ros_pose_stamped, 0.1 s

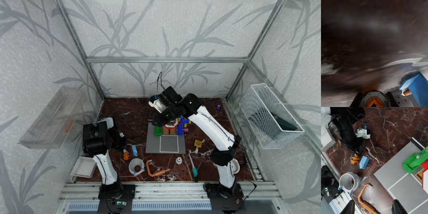R 275 76 315, 19 54 -82, 71 -65 -27, 45. L 234 294 20, -40 -41 -82, 33 -90 28, 26. Camera -111 61 894, 64 -1 -77, -1 -100 0
right_pose: {position: {x: 0.2751, y: 0.0756, z: 0.3147}, orientation: {x: -0.888, y: -0.349, z: -0.194, w: 0.226}}
right_gripper: {position: 0.0454}
left_pose: {position: {x: 0.2337, y: 0.2941, z: 0.0202}, orientation: {x: 0.946, y: 0.131, z: -0.235, w: 0.182}}
left_gripper: {position: 0.0255}

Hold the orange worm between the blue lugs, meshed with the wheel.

right_pose: {position: {x: 0.2751, y: 0.0756, z: 0.3148}, orientation: {x: -0.888, y: -0.350, z: -0.194, w: 0.226}}
right_gripper: {position: 0.0458}
left_pose: {position: {x: 0.2337, y: 0.2941, z: 0.0202}, orientation: {x: 0.946, y: 0.132, z: -0.235, w: 0.182}}
left_gripper: {position: 0.0000}
